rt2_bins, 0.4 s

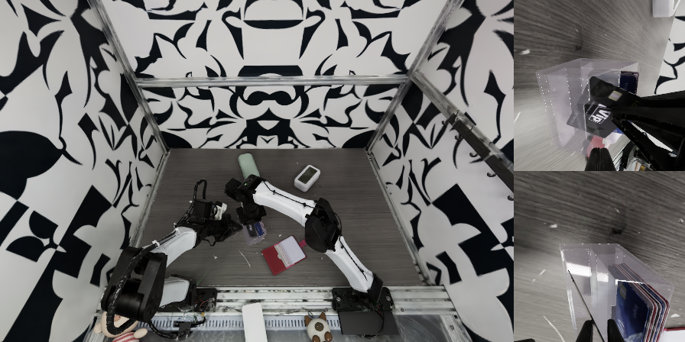R 267 84 74, -1 -1 -100, 34 -94 0, 10. L 240 132 81, 25 -77 -59, 19 -55 81, 0. Camera -122 64 896, 62 0 -78, 0 -100 0

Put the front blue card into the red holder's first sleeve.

0 131 118 157 134 129 128 208 128 128 128 128 128 128 255
